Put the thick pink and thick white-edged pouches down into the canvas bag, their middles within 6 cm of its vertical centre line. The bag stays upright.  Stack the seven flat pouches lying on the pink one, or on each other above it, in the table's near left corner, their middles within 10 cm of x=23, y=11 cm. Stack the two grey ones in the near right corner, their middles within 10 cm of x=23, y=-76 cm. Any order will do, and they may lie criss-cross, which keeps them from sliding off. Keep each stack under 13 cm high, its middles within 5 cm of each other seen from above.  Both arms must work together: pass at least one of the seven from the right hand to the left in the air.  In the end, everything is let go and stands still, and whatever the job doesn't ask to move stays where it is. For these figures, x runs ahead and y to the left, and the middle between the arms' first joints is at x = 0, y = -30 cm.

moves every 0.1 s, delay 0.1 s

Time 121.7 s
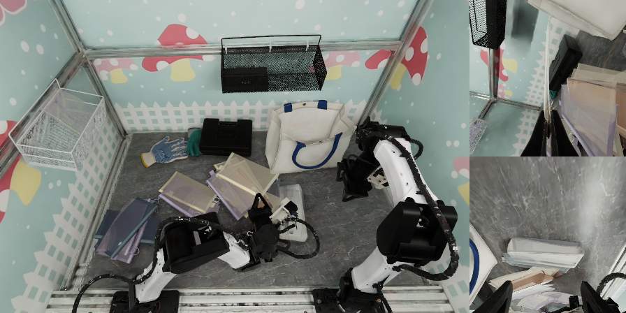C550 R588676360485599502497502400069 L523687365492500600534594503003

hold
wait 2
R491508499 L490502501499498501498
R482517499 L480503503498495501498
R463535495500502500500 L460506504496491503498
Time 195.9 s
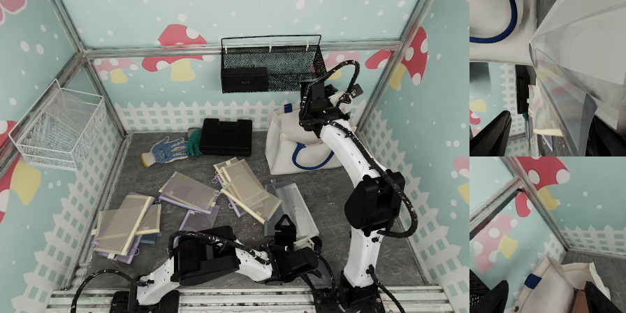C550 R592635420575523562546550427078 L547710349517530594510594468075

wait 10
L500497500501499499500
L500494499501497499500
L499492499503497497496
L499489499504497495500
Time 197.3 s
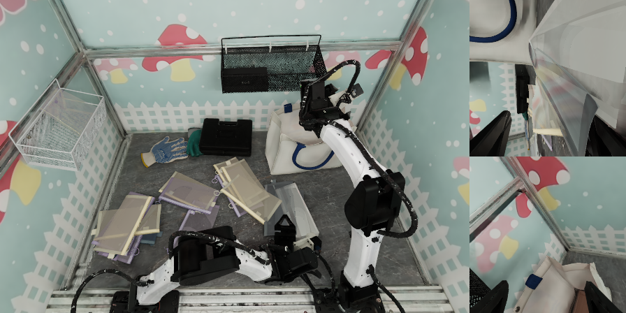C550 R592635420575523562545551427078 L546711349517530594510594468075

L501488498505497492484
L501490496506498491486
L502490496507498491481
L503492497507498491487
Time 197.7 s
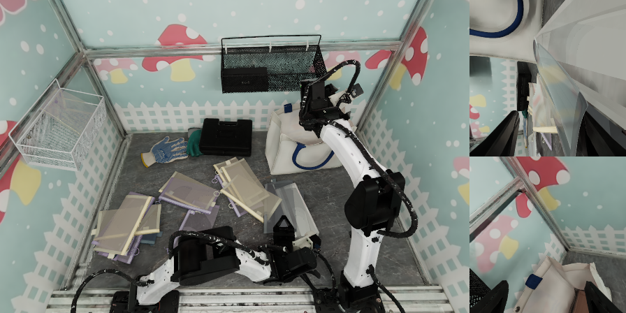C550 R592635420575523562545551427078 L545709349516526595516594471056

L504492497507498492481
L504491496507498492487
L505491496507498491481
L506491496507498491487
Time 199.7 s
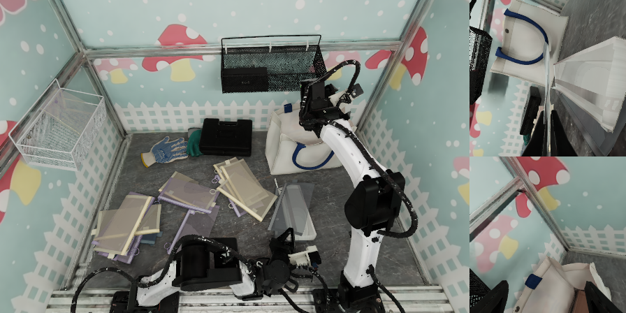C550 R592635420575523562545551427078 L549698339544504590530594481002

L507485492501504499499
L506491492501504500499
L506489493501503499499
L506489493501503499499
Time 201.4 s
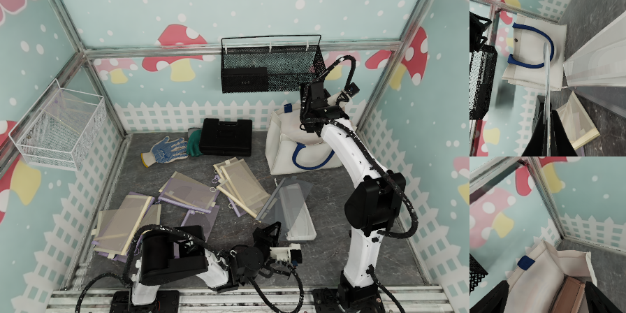C550 R588640420564537567557536426078 L534690341560508579514597480002

R458522469464461503500 L423489502508526515499
R456532462463460503500 L424500506506520516499
R454542453462459503505 L428512512504510516499
R453549446461458504505 L431520516501503515499
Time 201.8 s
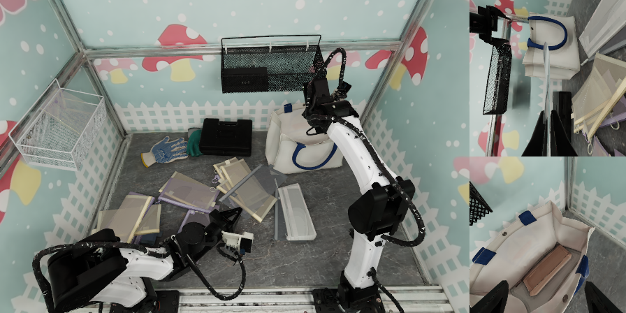C550 R579646412540562568579515440079 L504679348571505571503599489002

R456556438461459504505 L443527511498500513499
R458558433462459504500 L452528507496499511499
R461562426462459505500 L469525499496501509499
R464562424463459506500 L479520497496502506499
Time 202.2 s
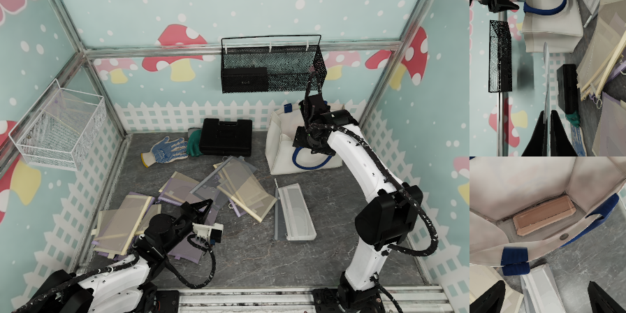C550 R569664394517586547595498470085 L482680355565508576495600493002

R468569429467463506506 L491518495495503504499
R471575435471466506506 L496517496495502503499
R475571455480474507500 L500515497495502503499
R477561477490481508500 L499514498496501502499
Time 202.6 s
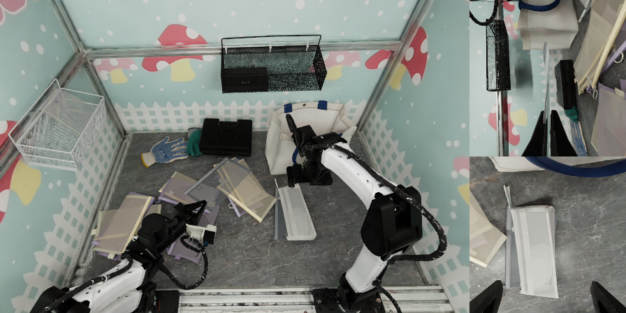C550 R563693368505599510600494507090 L479682354566511574492599493002

R481542498499489508500 L498512499496500502499
R483532508503493507500 L498510499497500501499
R485518510503495506500 L498510500497499501499
R488511508501496504500 L498507500
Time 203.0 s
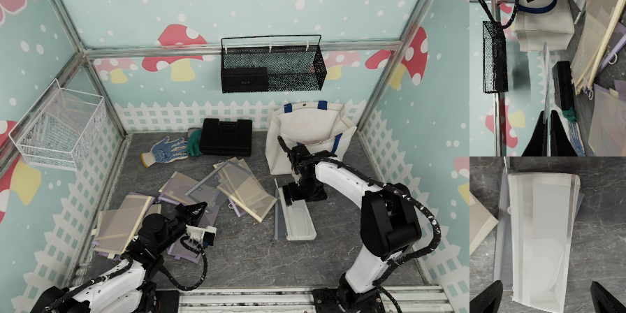C550 R561703366502600509599497514090 L479684354566513574491599491002

R489506504500496504500 L499503501
R491505501499497503500
R491505500498497503500
R492505498498497503500
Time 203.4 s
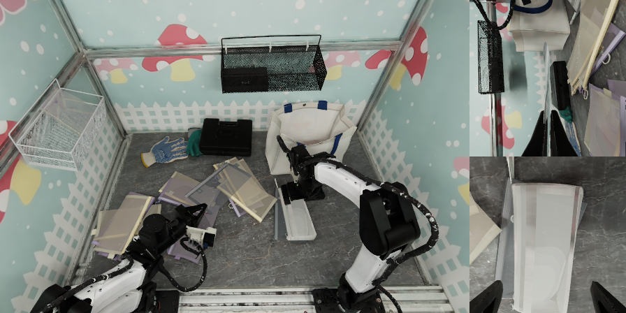C550 R560704368500599512599498514090 L479685353566514573490599489002

R493504498498497502500
R496502499
R498501500
hold
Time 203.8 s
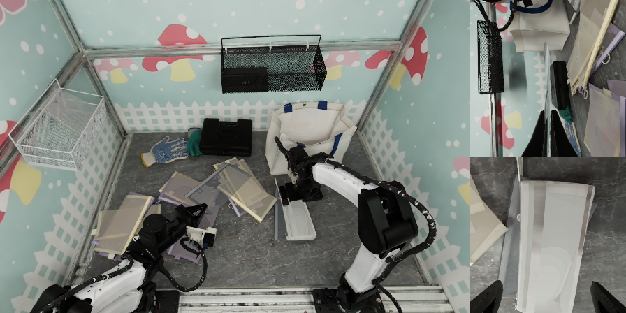C550 R558705368498599510599500517090 L479685353566515573490599489002

hold
hold
hold
hold
hold
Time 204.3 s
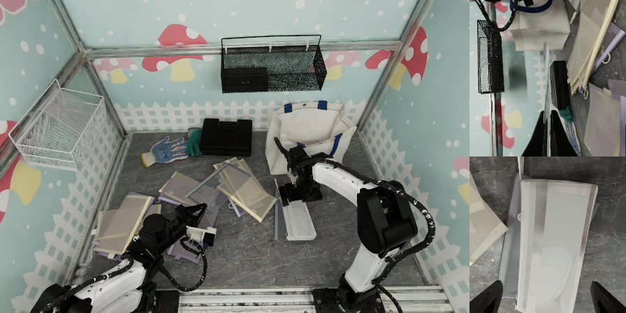C550 R558705368498600509598501517090 L479685354566514574490599489001

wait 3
R503506503500506500500
R505513506500511500500
R506522507500512500500
R505528507500511500500
R506528504500509500500
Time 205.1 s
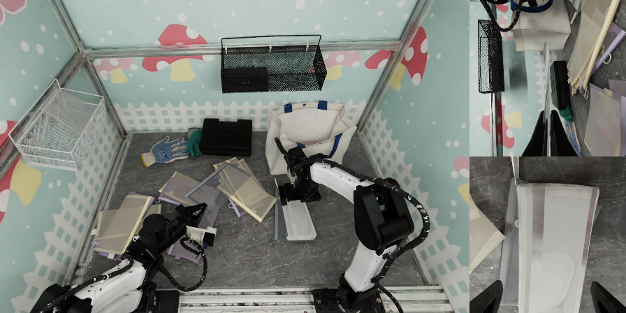C550 R558709369498600509599501513090 L479685354566514574491599489001

R505525502500507500500
R501517502501505500500
R497510501501504500500
R493506500501503500500
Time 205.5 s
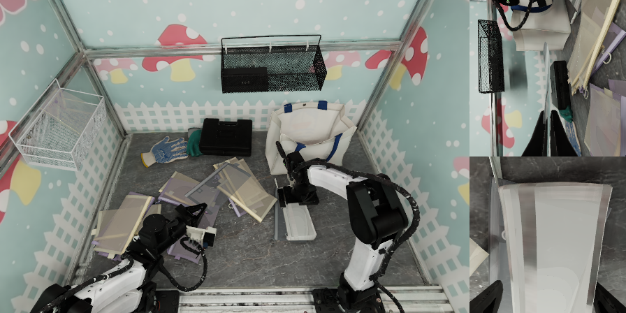C550 R558715370498600509600501508090 L479685354566514574491599489001

R490505498500503500500
R491506497500503496500
R493508498500503492500
R498510500501503487500
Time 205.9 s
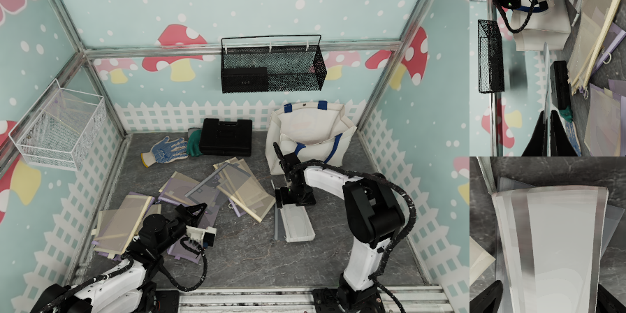C550 R555717370499600509600500508090 L479685354566514574491599489001

R501512501501503484500
R504510500501504488500
R506510498501504491500
R508510497500504495496
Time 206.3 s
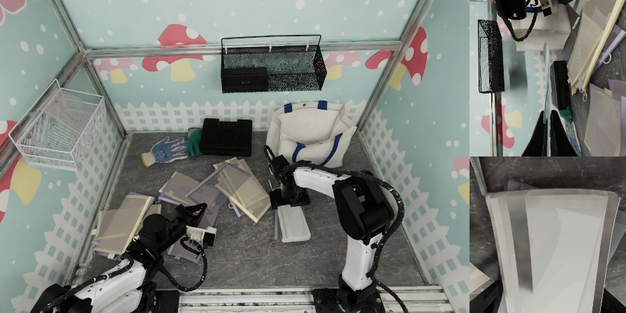C550 R553718371509599511599490509090 L479685354566514574491599489001

R508510497499504495500
R508510496499503496500
R508509496499503496500
R508509496499503496500
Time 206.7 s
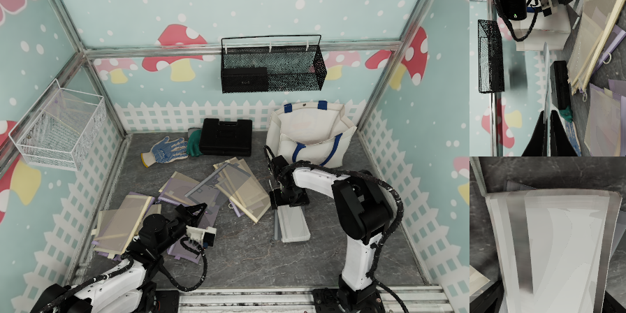C550 R553718371510599511599489508087 L479685354566514574491599489001

R508509496499503496500
R508509496499502496485
R508509496499502496485
R507509496498501496490
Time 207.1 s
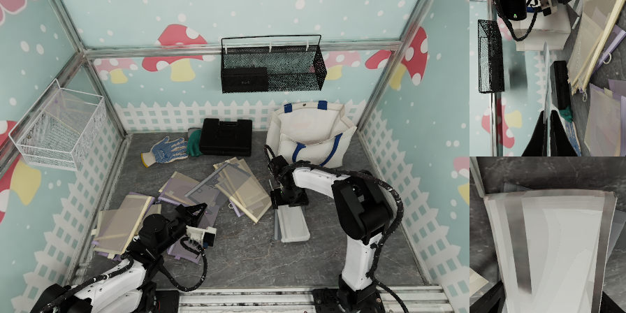C550 R554718371512599512599488506078 L479685354566514574491599489001

R504510495498501498500
R504510495498501498500
R504510495498501498500
R504510495498501498488
R504510495498501498488
R503510495497501499490
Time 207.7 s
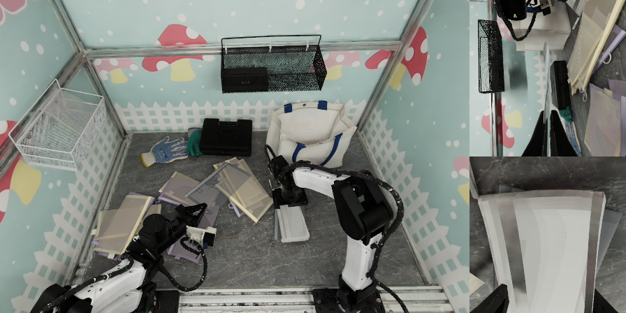C550 R554718371513598513599486506071 L479685354566514574491599489001

R503512494497500499493
R503512494497500499494
R502512494497500499494
R505508494497500499504
R509503493497500499500
R511492490497500499500
R512482487497500499500
R511470482497500499500
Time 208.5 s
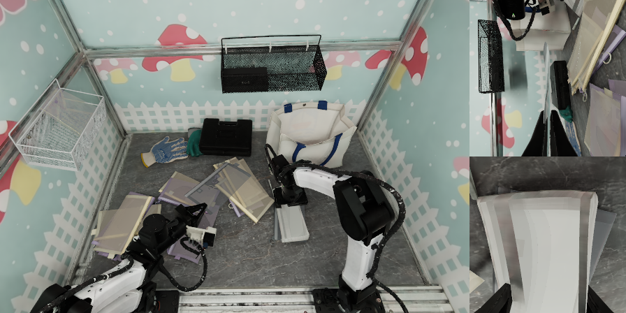C550 R555717371513598513599486505066 L479685354566514574491599489001

R510459477497500499500
R507458479
R504461484
R502471491
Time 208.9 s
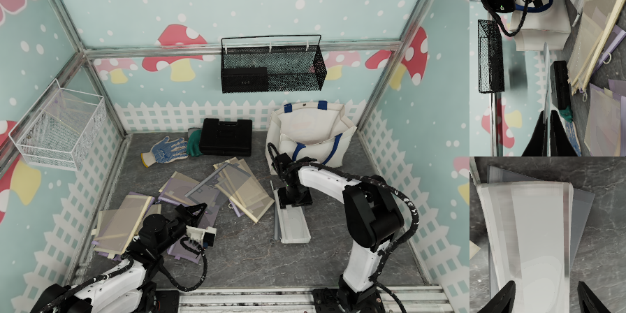C550 R557710366515598510599485505063 L479685354566514574491599489001

R501479494
R500500500500500500500
R500500500500500500500
hold
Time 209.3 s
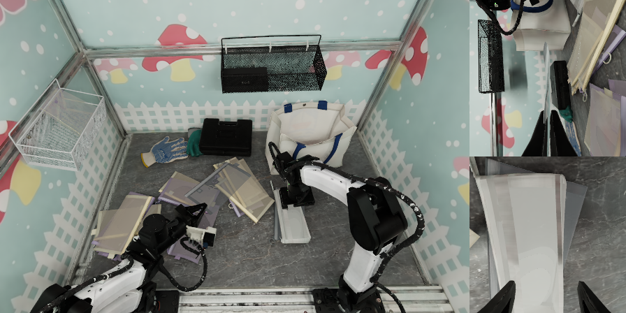C550 R558708365516598508599484505063 L479685354566514574491599489001

R500498499
R500496499
R500496499
R502497501500500505490
R505497502499500509490
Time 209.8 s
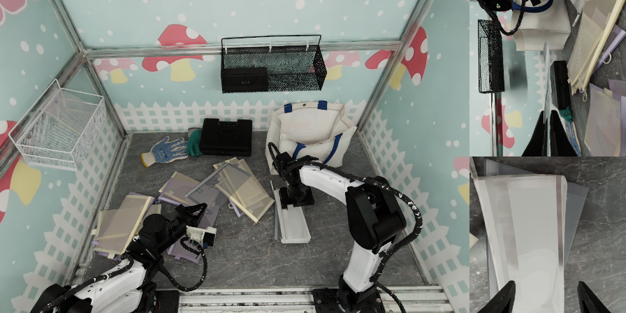C550 R558708365516598508598484505061 L479685354566514574491599489001

R506498502498500513464
R507498503498499515468
R502500502499498515474
R498503501500496513490
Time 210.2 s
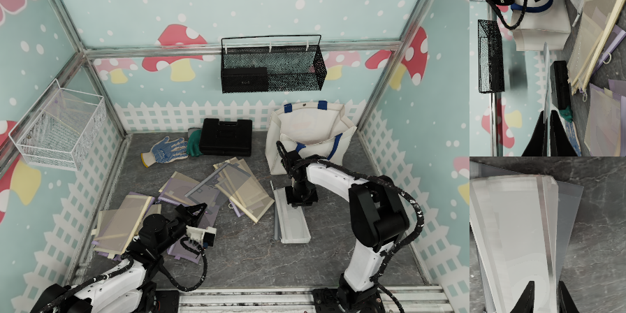C550 R562711366509600505600491502020 L479685354566514574491599489001

R495506500501496510495
R494507501502496508500
R494503501502497506500
R494500501502497506500
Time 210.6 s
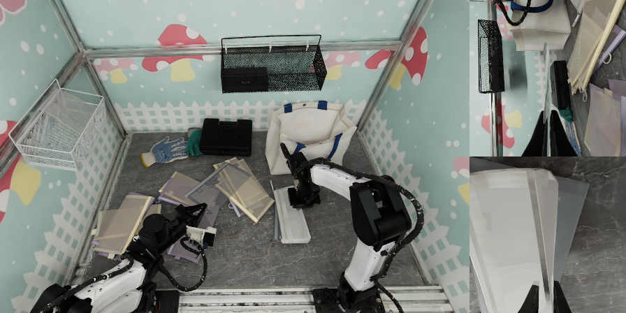C550 R563714366503600504600497504013 L479685354566514574491599489001

R500500495502498505500
R506500490502498505500
R512500483501498505500
R517500478499498503500
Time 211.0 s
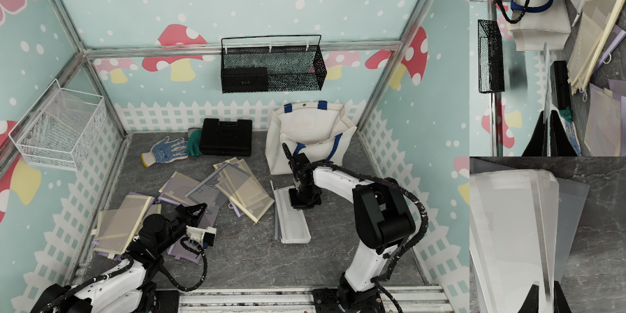C550 R563714366500600507600500504013 L479685354566514574491599489001

R519500473498498502500
R520501470497498501500
R517501471496497500500
R515501473496497500500
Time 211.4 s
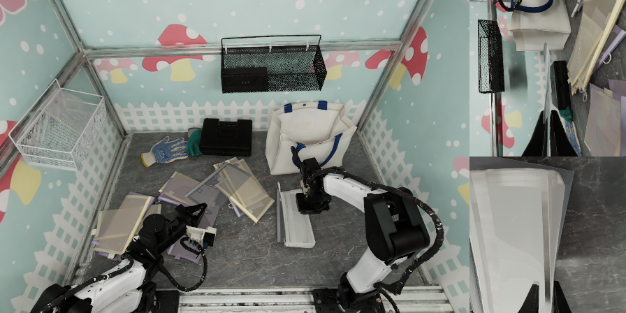C550 R569714361498600509600502503013 L479685354566514574491599489001

R510500479496497500500
R507500483496498501500
R504489487496498501510
R502477488496498501510
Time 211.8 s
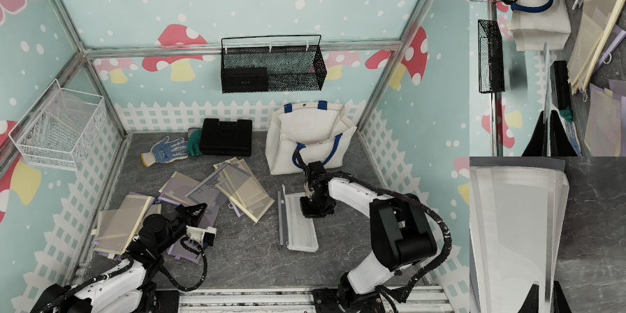C550 R571714358498600509600501504015 L479685354566514574491599489001

R498473495497498501525
R492470506499498501519
R487475516501498502529
R485482517500498502519
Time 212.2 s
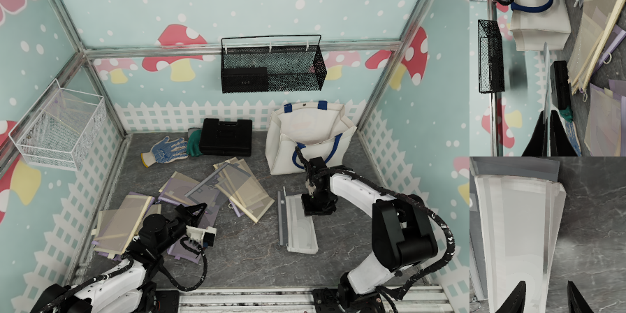C550 R571708358499600507600500504046 L479685354566514574491599489001

R487492509498499502510
R488494507498500502519
R489492507498500502519
R488491510500500502510
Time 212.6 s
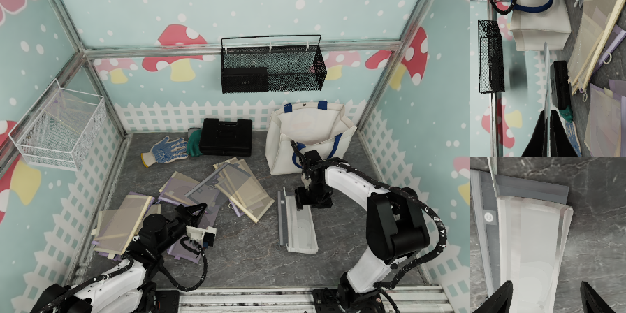C550 R568707363499600506600500505073 L479685354566514574491599489001

R488491509
R491492504
R492492504500500502513
R492492505500500502513
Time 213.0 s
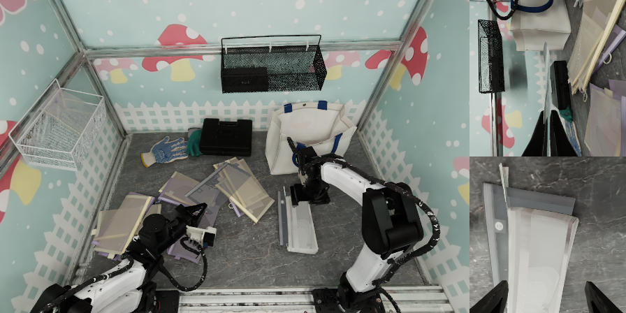C550 R566706366499600506600500505081 L479685354566514574491599489001

R491492507500500502507
R490492507
R492493505
R494493502
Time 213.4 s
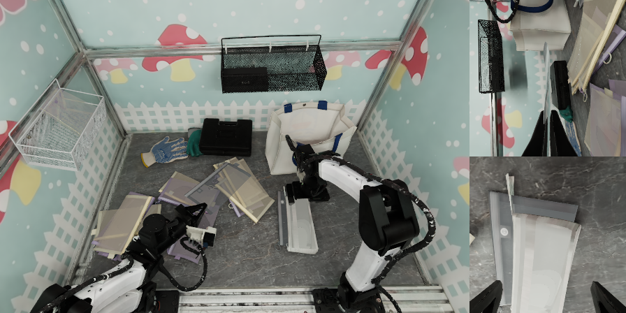C550 R564706368499600506600500505091 L479685354566514574491599489001

R495493500
R496493499
R496493500
R496494500
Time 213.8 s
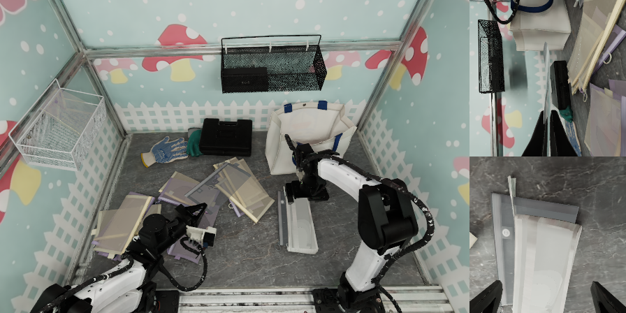C550 R564705368499600506600500505091 L479685354566514574491599489001

R497495500
R498497499
R498498499
R499498500
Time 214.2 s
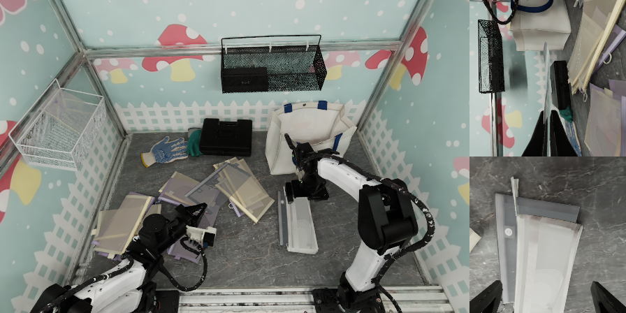C550 R564705368499600505600501505091 L479685354566514574491599489001

R499498500
R500498501
hold
R500498501
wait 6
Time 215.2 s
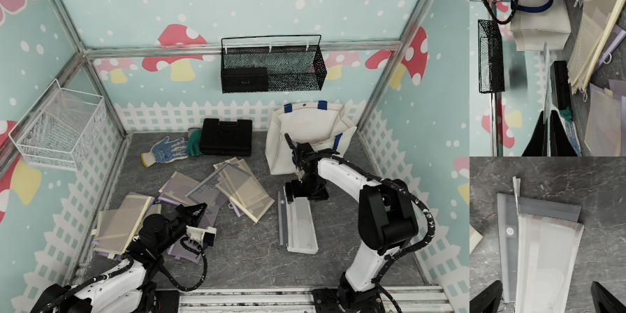C550 R563704368498600505600502505091 L479685354566514574491599489001

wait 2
R500507501498505500500
R500514503496510500500
R500524503495512500500
R500534503493512499500
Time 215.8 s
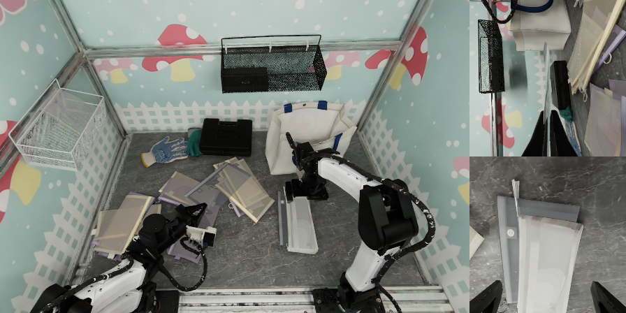C550 R563704368498600505600502501091 L479685354566514574491599489001

R501536500494509499500
R501534499496506499500
R499526498497503500500
R497521497497502499500
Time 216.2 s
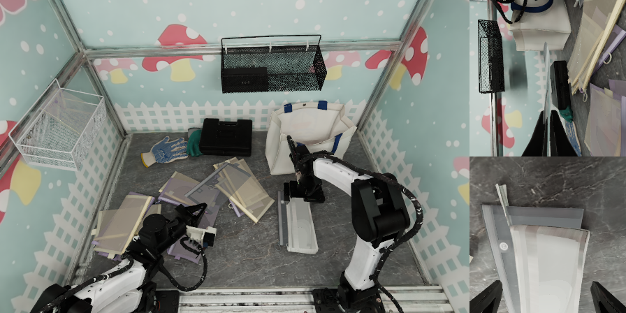C550 R563711370498600503600502493091 L479685354566514574491599489001

R493518497497501499500
R490517496496501499500
R491516496496501498500
R494515496496501497500
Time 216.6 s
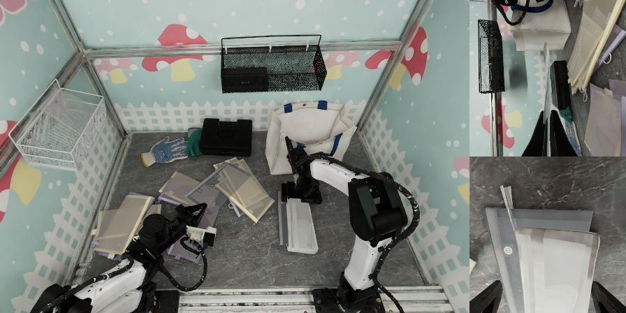C550 R560713369498600502600502493091 L479685354566514574491599489001

R498515498496501493500
R500517499497501489500
R501516499497501490500
R505517496496501489500
